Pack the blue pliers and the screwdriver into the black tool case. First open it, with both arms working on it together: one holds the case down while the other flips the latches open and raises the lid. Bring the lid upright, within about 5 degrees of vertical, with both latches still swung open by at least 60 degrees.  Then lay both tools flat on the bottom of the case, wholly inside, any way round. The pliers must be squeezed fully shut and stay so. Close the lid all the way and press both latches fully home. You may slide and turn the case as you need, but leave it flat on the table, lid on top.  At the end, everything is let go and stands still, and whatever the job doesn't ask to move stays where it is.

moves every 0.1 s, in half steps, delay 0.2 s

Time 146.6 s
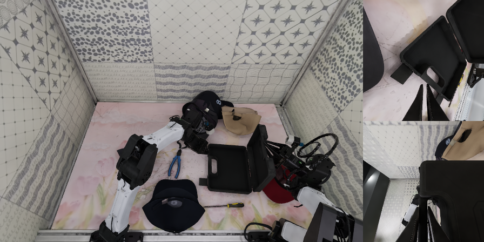C551 R585666358431499572500600502017 L532703365562578491553451431008

R505500505 L509464440531524507505
R505500505 L515454442534526504508
R505500505 L517448440537526502508
R505500505 L517448447535524502500
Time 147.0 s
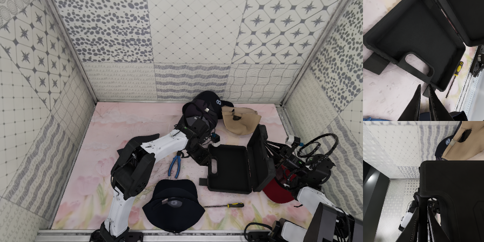C551 R585666358431499572500600502017 L533703351553584489547460421017

R503500503 L520450445537524502508
R503500503 L520452445537526502507
R503500503 L515456448533524501500
R503500503 L520456445533524501508
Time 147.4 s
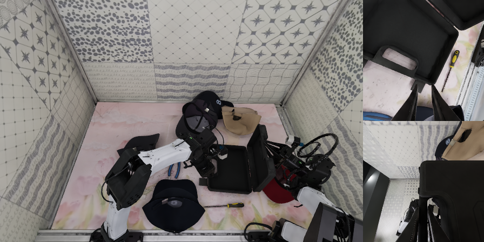C551 R585666358431499572500600502017 L534701339547588491538470412026

R503500503 L521458441533524501508
R503500503 L520460443531522501500
R503500503 L532464445529522502505
R503500503 L543466452524520503505
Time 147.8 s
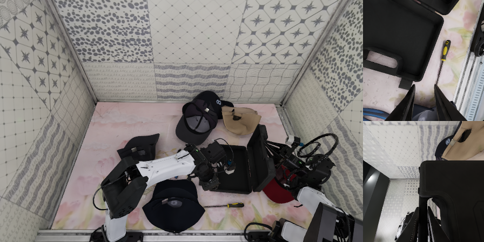C551 R585666358431499572500600502017 L536700327541591495527483405037

L550468456522520502500
L544468475517514499500
L545480488513508499500
L543488496508506500500
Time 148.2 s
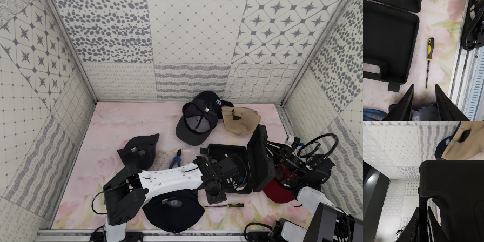C551 R585666358431499572500600501017 L541699314535594499513494401042

L549486497507504498500
L545484496505504495500
L539480494504504495500
L536478498504504495500
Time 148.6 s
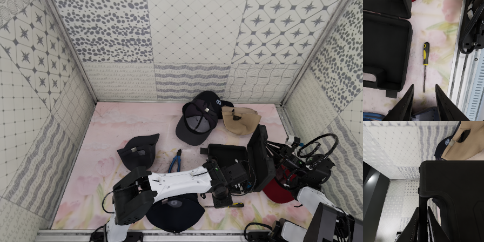C551 R585666358431499573499600501017 L545700312532595500510497401042

L535478500504502495500
L534480499504502495500
L532480497504502495500
L532480497504502493500
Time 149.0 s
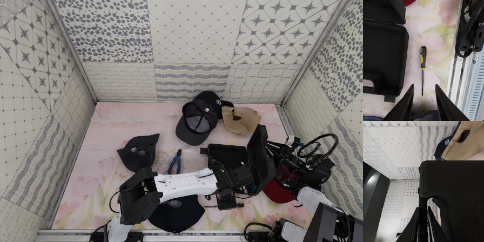C551 R585666358431499573499600501017 L549701310530595499507497400042

L527478499504500493500
L524478503502500492500
L521478506502498492500
L521478508503498490500
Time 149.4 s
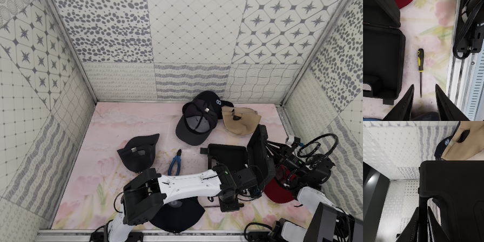C551 R585666358431499573499600501017 L551701309529596499505497400042

L519478507503498490500
L521476508503498490500
L521476508503498490500
L521476508503498490500
L521478508503498490500
L521476508503498490500
L517480507502498492500
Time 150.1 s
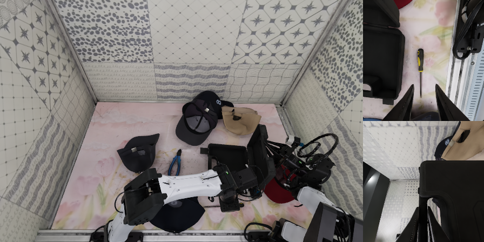C551 R585666358431499573499600501017 L551701309529596499505497400042

L515482506502498492500
L515484506502498492500
L515484506502500492500
L515484506502500492500
L515484504502500492500
L515484504502500492500
L515484506502500492500
L515484506502500492500
L515484506502500492500
L515484506502500492500
L515484504502500492500
L515484504502500492500
L513486504502500494500
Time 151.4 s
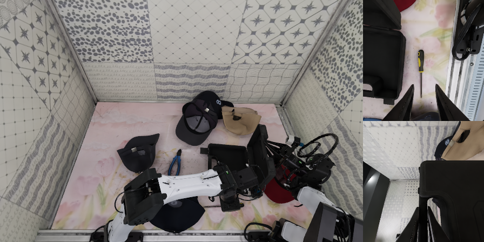C551 R585666358431499573499600501017 L551700309530596499506498400042

L512488503
L510490503
L508492502
L506494502
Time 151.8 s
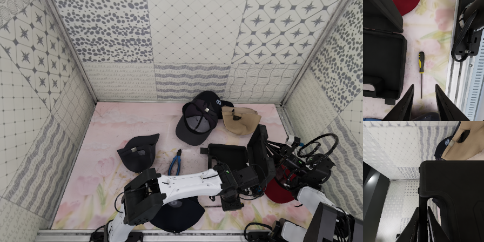C551 R585666358431499573499600501017 L552699310531595500506498400042

L506494502
L517522507
L530548511
L537570515501502496500
L532560511
L528550510502504494500
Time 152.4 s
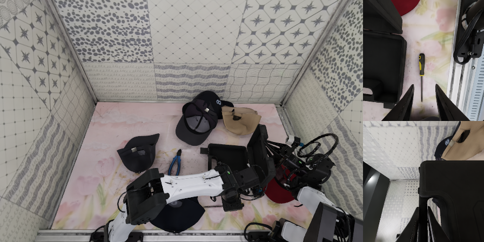C551 R585666358431499573499600501017 L554703310530595500506498400042

L523542507502504494500
L517542505501504496500
L510546501
L506542500
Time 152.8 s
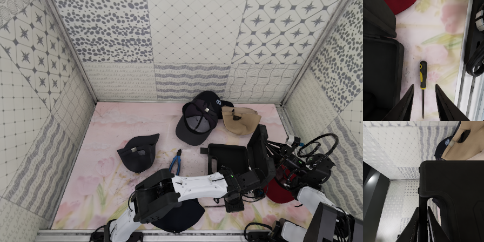C551 R585666358431499573499600501017 L558711311532595500505498400042

L506536500
L504526499
L502524499
L501524498
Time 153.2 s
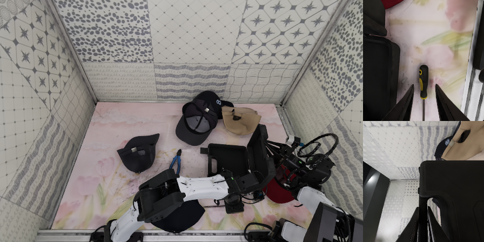C551 R585666358431499573499600501017 L559716312531595500505498400042

L501528498
L501532498
L501530498
L499524498
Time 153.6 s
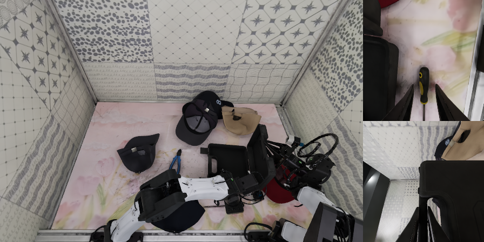C551 R585666358431499573499600501017 L560718312532595500505499400042

L499516498
L497516497
L495516496
L495516496
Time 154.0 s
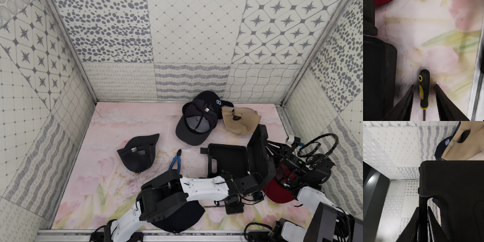C551 R585666358431499573499600501017 L560719312533595500505499400042

L495516496
L494516498
L494516498
L495516496
L495516496
L495516496
L495516496
L495516496
L495516496
L495514496499502502481
L495512496499502502481
L495510496497502503475
L493506496497502503485
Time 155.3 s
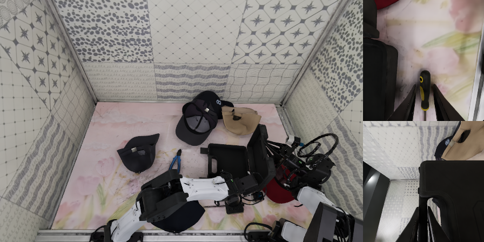C551 R585666358431499573499600501017 L561719312533594501505499400033

L493508494497502503493
L493508494497502503493
L491508493497502503493
L491508493
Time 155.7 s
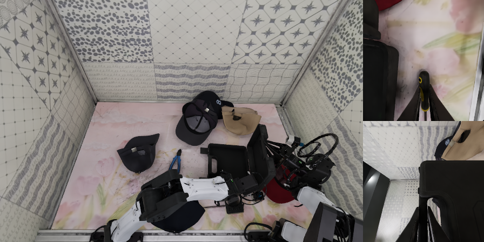C551 R585666358431499573499600501017 L561719312534594502504500400016

L491508493
L491508493
L493508494
L493508494
L491508493
L493506496
L493508496
L493508494
L493508494
L493508496
L493506494
L491508493
L493508494
L493508496
L493508496
L493508494
L493508494
L492486485
L490464476497496503490
L487446467497482503490
L486426461497468503490
L486416463498454499490
L492408477502446494490
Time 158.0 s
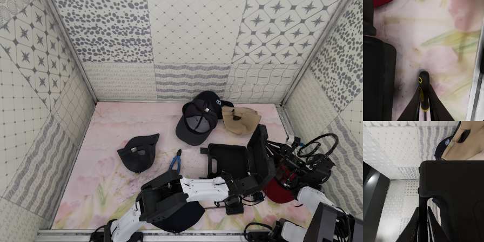C551 R585666358431499573499600501017 L560719311533595501506499400016

L492408498505440491490
L487418511507436491490
L482426520507436491490
L478430525507436491490
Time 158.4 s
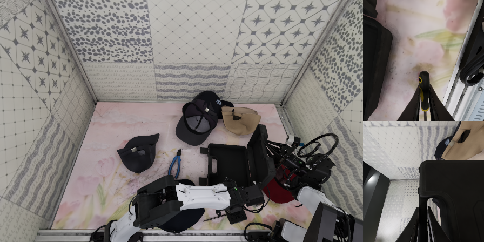C551 R585666358431499573499600501017 L557713304527596505527497404016

L478432533507438490490
L477436537509438492490
L480440548509438492490
L484444558509438492490
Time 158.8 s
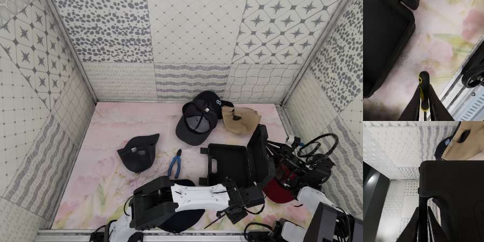C551 R585666358431499573499600501017 L554710306524596513552499415016

L496442572509438490490
L502444588509436490490
L503456601509436492490
L500474602505438495490
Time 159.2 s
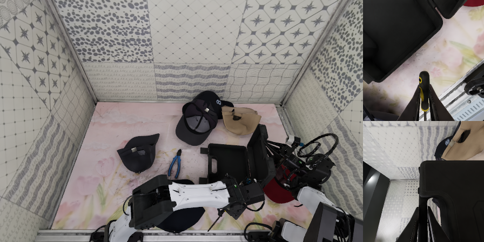C551 R585666358431499573499600501017 L552706311520596520572499431016

L501484600502444492490
L505482599501450488490
L507476585502460486490
L517474586501466482490
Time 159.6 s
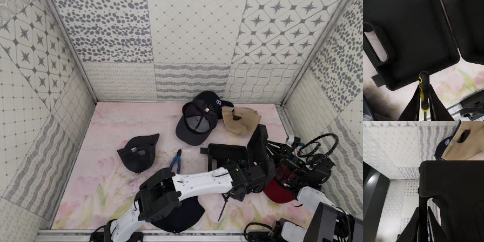C551 R585666358431499573499600501017 L555704326518595525588496453016

L526474584498472477490
L528476577499478475490
L531478582498480472490
L538476586497480468490
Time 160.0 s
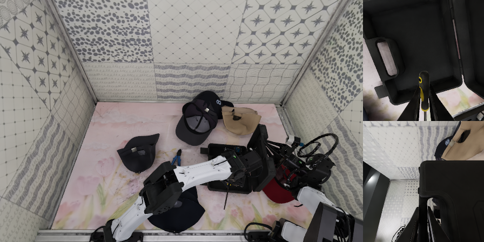C551 R585666358431499573499600501017 L556704339520594526594489467016

L544472579499482468490
L545472583499482466490
L544472585497482466490
L542470579499482466490
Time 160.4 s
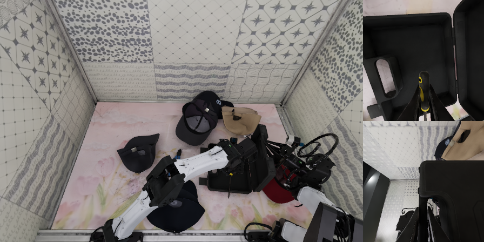C551 R585666358431499573499600501017 L560705350528593525595478476016

L543486575499482468490
L545500567498484472490
L542496549500488477490
L535506531502492484490
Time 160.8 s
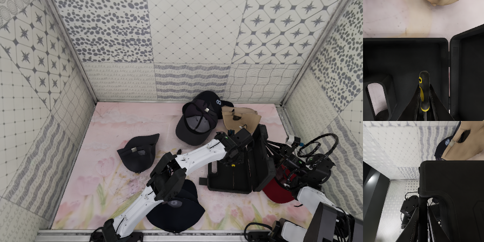C551 R585666358431499573499600501017 L564707361536590525593467484016

L527508516503494488490
L529500515505494489490
L529504515507494490490
L525506513507494491490
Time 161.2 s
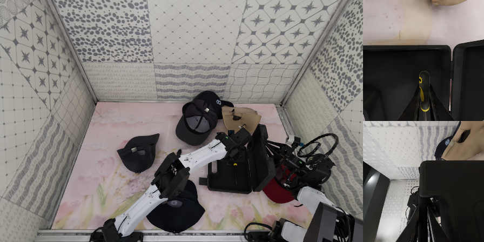C551 R585666358431499573499600501017 L568712365539589524592463487016

L525498515507494491490
L523494513507494491490
L524492511507496491490
L520496510506496493490
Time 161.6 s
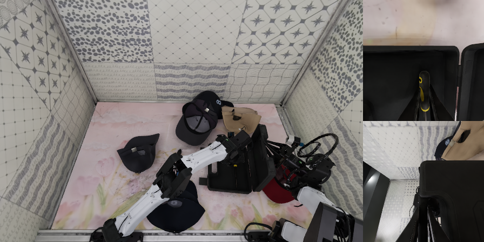C551 R585666358431499573499600501017 L569717365539589524592463488016

L519502507505496495490
L517508507505496497490
L515508506505496497490
L512508503
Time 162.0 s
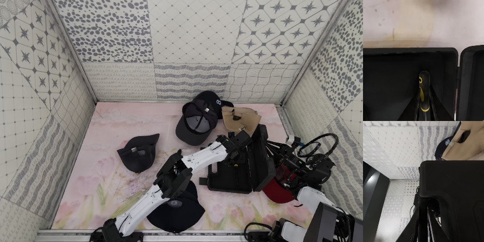C551 R585666358431499573500600501017 L570717366540588525592462488016

L510508503
L508508502
L506508502
L506510502
